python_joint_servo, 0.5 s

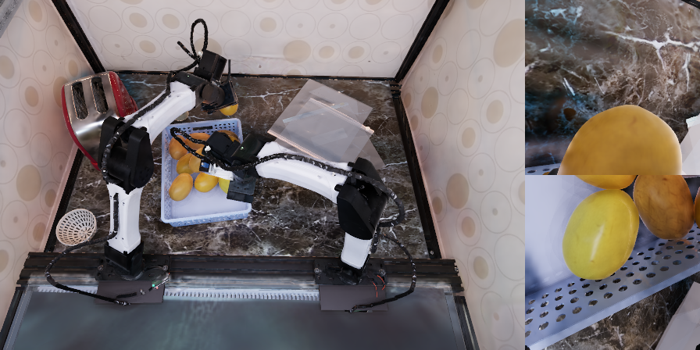R joints 59 102 85 -60 16 -23, 230 -1 139, 33 4 -94, 94 -16 31, 93. L joints -26 122 106 -39 0 -39, 496 67 149, 51 -25 -82, 14 -92 36, 56. Camera -180 -44 940, 46 -1 -89, 1 -100 2
right.servo_j([1.036, 1.784, 1.479, -1.046, 0.282, -0.401])
right.gripper.move(0.093)
left.servo_j([-0.462, 2.137, 1.853, -0.683, 0.001, -0.688])
left.gripper.move(0.056)

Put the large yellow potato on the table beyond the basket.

right.servo_j([1.074, 2.004, 1.745, -1.210, 0.305, -0.351])
right.gripper.move(0.094)
left.servo_j([-0.401, 2.393, 2.105, -0.650, -0.011, -0.554])
left.gripper.move(0.016)
